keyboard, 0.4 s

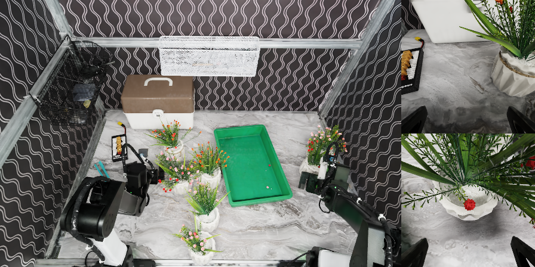R 456 827 437, 18 74 65, 96 0 -28, 100. L -210 831 513, 0 42 91, 100 4 -2, 99. Camera 894, 1 77 63, 100 -1 0

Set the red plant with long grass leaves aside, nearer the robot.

R> d13 f27 w46 k1
